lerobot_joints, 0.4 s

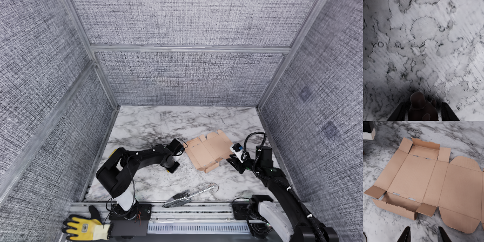R joints -2 48 23 -21 -38 -33, 235 -210 122, 56 60 -58, 73 -68 0, 29. L joints -40 96 49 -33 1 1, 231 110 16, 14 -12 -98, -66 -75 0, 41. Camera -129 60 881, 64 -1 -77, 0 -100 1
{"right_j1.pos": -1.6, "right_j2.pos": 48.5, "right_j3.pos": 22.9, "right_j4.pos": -21.5, "right_j5.pos": -38.4, "right_j6.pos": -33.0, "right_grip.pos": 32, "left_j1.pos": -39.7, "left_j2.pos": 96.1, "left_j3.pos": 49.4, "left_j4.pos": -32.9, "left_j5.pos": 0.5, "left_j6.pos": 1.2, "left_grip.pos": 44}

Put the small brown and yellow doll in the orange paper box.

{"right_j1.pos": -1.6, "right_j2.pos": 48.5, "right_j3.pos": 22.9, "right_j4.pos": -21.5, "right_j5.pos": -38.4, "right_j6.pos": -33.0, "right_grip.pos": 30, "left_j1.pos": -39.9, "left_j2.pos": 96.1, "left_j3.pos": 49.1, "left_j4.pos": -32.9, "left_j5.pos": 1.1, "left_j6.pos": 1.3, "left_grip.pos": 39}
